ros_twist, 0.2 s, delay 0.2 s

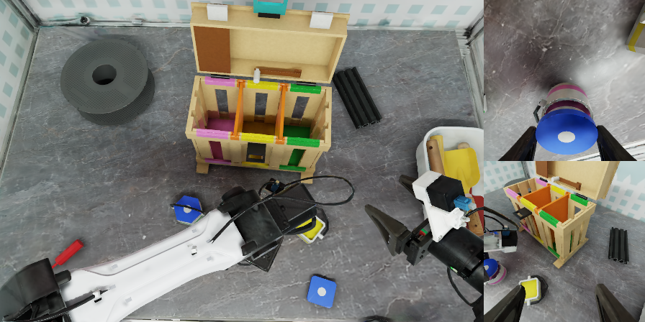R 251 -224 206, 71 57 -41, 63 -78 1, 72. L 188 -4 62, 0 1 -100, -44 -90 -1, 57. Camera 122 1 729, 33 2 -94, 3 -100 -1

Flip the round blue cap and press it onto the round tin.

right_twist: {linear: {x: 0.000, y: 0.000, z: 0.000}, angular: {x: 0.00, y: 0.00, z: 0.00}}
right_gripper: {position: 0.073}
left_twist: {linear: {x: 0.002, y: -0.002, z: -0.020}, angular: {x: -0.01, y: -0.03, z: 0.01}}
left_gripper: {position: 0.050}
